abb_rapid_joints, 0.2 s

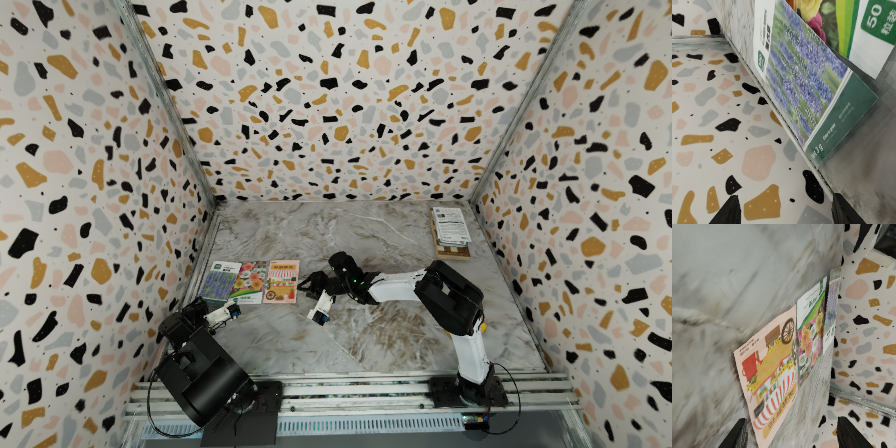R joints 50 119 67 18 -27 -107, 281 152 78, 12 85 -51, 7 50 86, 50. L joints 50 72 5 35 27 106, 240 472 65, 84 29 -47, -44 -16 -88, 50. Camera -132 77 902, 64 -3 -76, -3 -100 2
T_ROB_R: MoveAbsJ [50.2,119.4,67.0,17.8,-26.9,-107.3], vmax, fine, tool0;
T_ROB_R: g_MoveTo 50.1;
T_ROB_L: MoveAbsJ [49.9,72.3,5.5,35.4,26.9,105.6], vmax, fine, tool0;
T_ROB_L: g_MoveTo 49.9;

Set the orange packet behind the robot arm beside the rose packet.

T_ROB_R: MoveAbsJ [46.3,106.8,57.9,12.5,-20.7,-103.7], vmax, fine, tool0;
T_ROB_R: g_MoveTo 49.7;
T_ROB_L: MoveAbsJ [49.9,72.4,5.5,35.5,26.9,105.6], vmax, fine, tool0;
